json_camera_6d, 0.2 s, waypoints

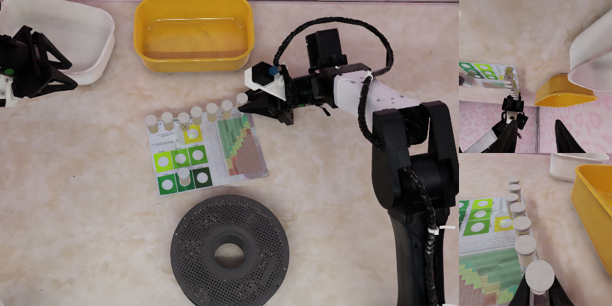R 31 -99 962, -91 14 39, -1 -94 33, 20. L -284 -136 842, 59 12 80, -33 -86 38, 41. Camera 877, 2 -38 -92
{"right": {"position": [0.031, -0.099, 0.962], "rotation": [-0.414, -0.301, -0.859, -0.006, -0.943, 0.333], "gripper": 0.020}, "left": {"position": [-0.284, -0.136, 0.842], "rotation": [-0.737, 0.490, 0.465, -0.335, -0.863, 0.379], "gripper": 0.041}}

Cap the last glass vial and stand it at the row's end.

{"right": {"position": [0.029, -0.090, 0.963], "rotation": [-0.412, -0.332, -0.848, -0.014, -0.929, 0.371], "gripper": 0.000}, "left": {"position": [-0.283, -0.136, 0.842], "rotation": [-0.737, 0.491, 0.465, -0.335, -0.862, 0.380], "gripper": 0.042}}
